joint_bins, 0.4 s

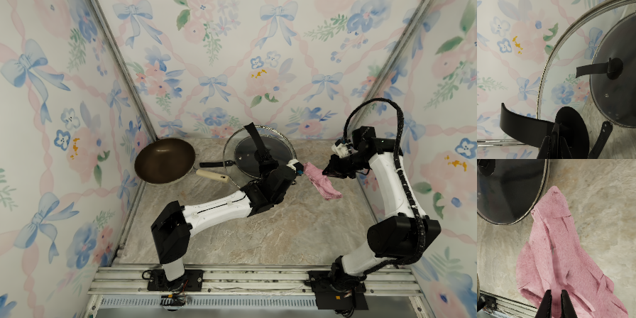R joints -6 93 100 -81 -22 5, 338 -277 243, 28 35 -89, -9 -92 -39, 8. L joints -61 101 84 -1 -61 64, 357 -33 308, 99 2 -17, -16 -17 -97, 6. Camera -118 78 882, 63 -1 -77, 1 -100 1

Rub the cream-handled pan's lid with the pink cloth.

124 114 104 129 145 119 0 147 108 124 114 149 132 0
